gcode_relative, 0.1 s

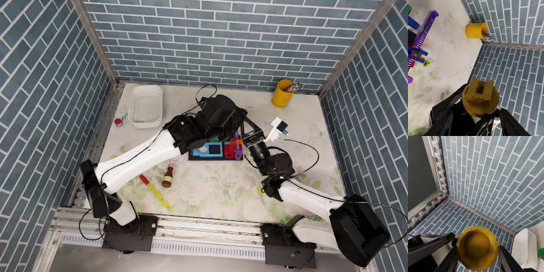R 313 -84 325, 80 48 35, 48 -17 -86, 45. L 299 -65 343, 61 -61 -51, 36 -37 86, 57. Camera -107 35 911, 51 2 -86, 7 -100 2

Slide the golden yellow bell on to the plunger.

T1 G91 G1 X0.0 Y0.0 Z0.0 A0.0 B0.0 C0.0 S33.7
T2 G91 G1 X1.8 Y-1.7 Z-1.3 A0.0 B0.0 C0.0 S57.2
